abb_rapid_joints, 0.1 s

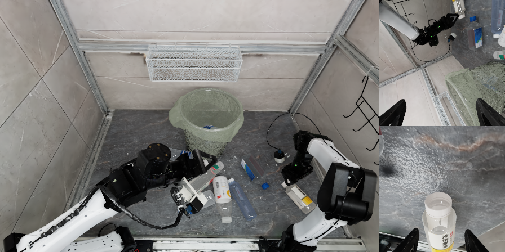R joints -14 97 68 -69 7 -43, 256 -390 77, -16 -9 -98, 49 -87 0, 58. L joints -54 56 66 -30 10 112, 173 24 354, 41 -84 -35, 13 43 -89, 87. Camera -115 74 874, 65 -1 -76, 0 -100 1
T_ROB_R: MoveAbsJ [-13.5,97.1,68.4,-68.6,7.4,-42.9], vmax, fine, tool0;
T_ROB_R: g_MoveTo 57.6;
T_ROB_L: MoveAbsJ [-53.7,56.4,65.6,-30.1,9.6,112.0], vmax, fine, tool0;
T_ROB_L: g_MoveTo 86.8;

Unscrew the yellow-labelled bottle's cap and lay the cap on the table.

T_ROB_R: MoveAbsJ [-12.4,99.9,66.0,-63.7,7.1,-41.5], vmax, fine, tool0;
T_ROB_R: g_MoveTo 57.4;
T_ROB_L: g_MoveTo 89.5;
